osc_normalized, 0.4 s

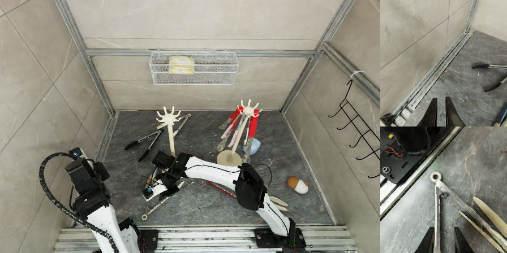R 155 206 82, -31 47 -82, 78 62 6, 26. L 203 453 243, 67 48 -57, 59 -81 0, 11. Camera -115 85 886, 64 -2 -77, -1 -100 1

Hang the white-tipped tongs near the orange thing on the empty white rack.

[0.000, 0.004, 0.005, -0.004, 0.000, 0.005, 0.43, -0.003, 0.000, -0.006, -0.007, 0.005, -0.007, 0.76]
